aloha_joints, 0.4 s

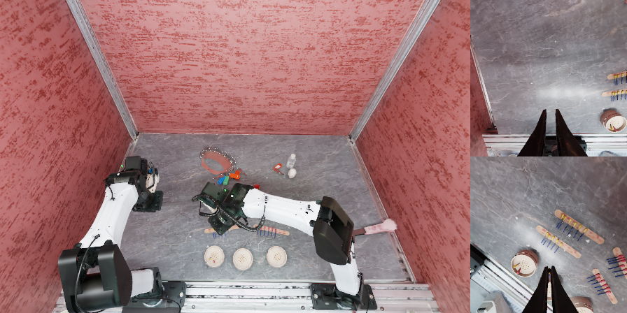R joints 63 117 96 -54 -1 20, 205 97 99, 11 22 -97, 69 -72 -9, 4. L joints 9 75 58 -61 2 9, 253 336 134, 21 0 -98, -1 -100 0, 13. Camera -124 56 882, 63 -1 -77, 1 -100 1
[0.148, 1.312, 1.014, -1.062, 0.035, 0.149, 0.14, 1.092, 2.042, 1.683, -0.950, -0.016, 0.344, 0.05]

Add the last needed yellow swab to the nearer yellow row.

[0.148, 1.312, 1.014, -1.062, 0.035, 0.149, 0.15, 0.993, 2.189, 1.875, -1.187, -0.090, 0.596, 0.00]
